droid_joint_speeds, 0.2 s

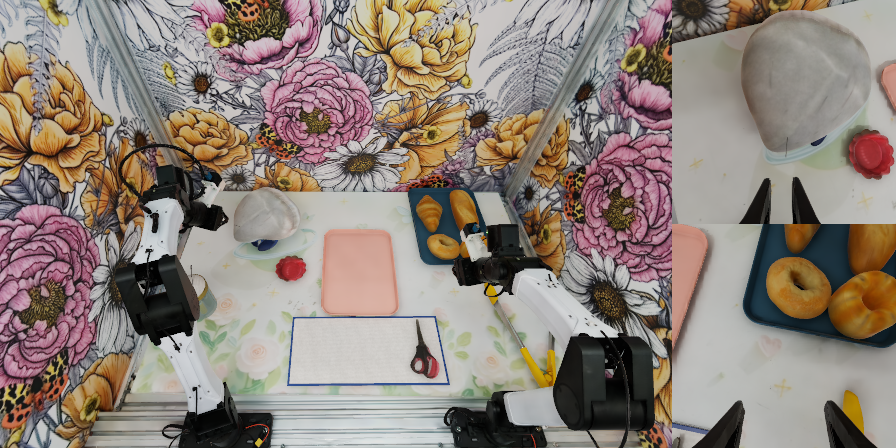R joints -1 81 54 -29 -6 -10, 355 -292 120, 56 10 -82, 19 -98 1, 59. L joints 17 117 107 -53 26 30, 490 377 175, 52 -30 -80, -37 -92 11, 16. Camera -131 53 886, 65 0 -76, 0 -100 -1

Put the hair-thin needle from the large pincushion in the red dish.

[-0.04, -0.19, -0.18, 0.08, -0.03, 0.02, 0.36, 0.01, 0.14, 0.25, -0.21, -0.01, 0.07, 0.83]
